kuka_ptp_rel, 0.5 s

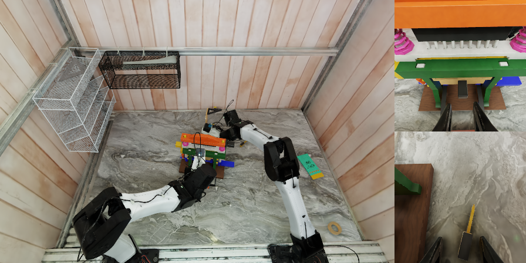R joints 21 145 116 -34 -37 -48, 503 -6 15, 12 70 -70, 98 -20 -2, 45. L joints -54 87 45 4 -37 -25, 315 45 127, 86 -15 -49, -18 -98 0, 26. Camera -123 71 887, 63 -2 -78, -2 -100 0

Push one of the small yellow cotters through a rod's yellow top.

R: PTP_REL {A1 0.01, A2 -0.04, A3 -0.03, A4 0.13, A5 -0.07, A6 -0.17}
R: GRIP(44.8)
L: PTP_REL {A1 0.00, A2 0.00, A3 0.00, A4 0.05, A5 0.00, A6 0.00}
L: GRIP(26.5)
